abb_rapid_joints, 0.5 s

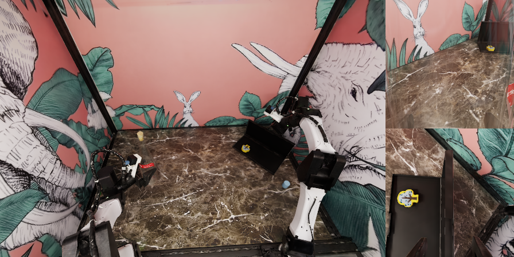R joints -15 127 129 -61 -23 -56, 537 -388 204, 56 24 -80, 65 -72 24, 49. L joints 19 73 27 25 59 18, 337 265 182, 73 -66 -19, -67 -74 2, 73. Camera -83 79 850, 70 -4 -72, -5 -100 0
T_ROB_R: MoveAbsJ [-15.1,127.4,129.1,-60.5,-22.8,-56.5], vmax, fine, tool0;
T_ROB_R: g_MoveTo 49.3;
T_ROB_L: MoveAbsJ [19.0,73.5,27.2,24.7,58.6,18.3], vmax, fine, tool0;
T_ROB_L: g_MoveTo 73.0;

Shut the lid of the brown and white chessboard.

T_ROB_R: MoveAbsJ [-15.6,129.5,133.9,-64.1,-23.5,-57.7], vmax, fine, tool0;
T_ROB_R: g_MoveTo 49.8;
T_ROB_L: g_MoveTo 32.1;
